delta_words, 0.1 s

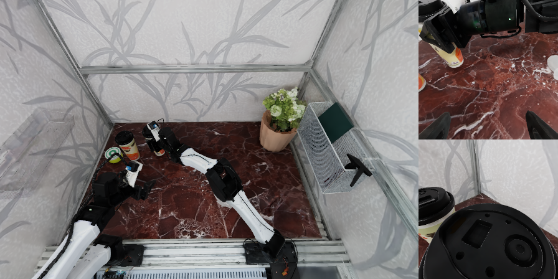R -292 735 625, -70 28 65, 68 -1 73, 79. L -279 723 381, 42 48 77, 88 0 -48, 86. Camera 894, -1 77 63, 100 1 0

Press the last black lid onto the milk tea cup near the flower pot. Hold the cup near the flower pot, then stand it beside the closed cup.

R left 3 down 1 near 1 tipaway 0 close 1 L right 0 open 1
